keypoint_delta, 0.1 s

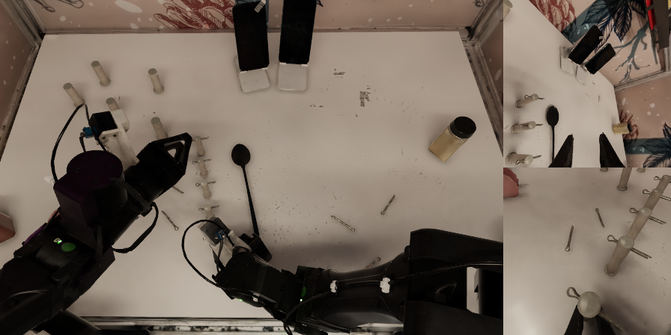R -67 669 170, -60 54 58, 69 -1 72, 13. L -118 510 296, 44 31 84, 59 -81 -1, 24. Camera 700, -1 90 44, 100 1 0

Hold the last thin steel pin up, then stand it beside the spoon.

R496504502510493517494494497 L500500500503496500497504500
